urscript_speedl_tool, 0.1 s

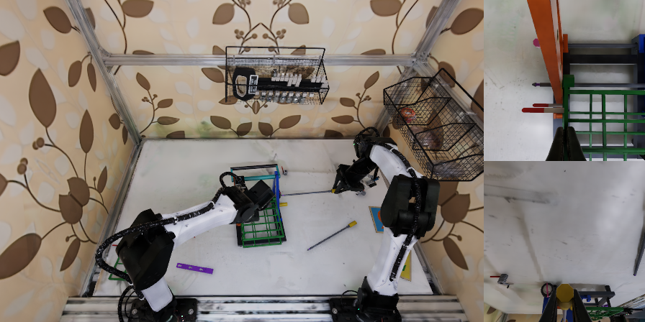R 354 799 515, -34 94 -3, 9 0 -100, 13. L -5 782 411, -4 90 44, 100 0 10, 3. Camera 898, 0 77 63, 100 0 0

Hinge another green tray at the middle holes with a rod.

speedl(in_tool([0.000, 0.000, 0.000, 0.00, 0.00, 0.00]), a=5) # right
rq_move(255) # right
speedl(in_tool([0.006, -0.003, 0.022, 0.00, 0.00, 0.00]), a=5) # left
rq_move(255) # left
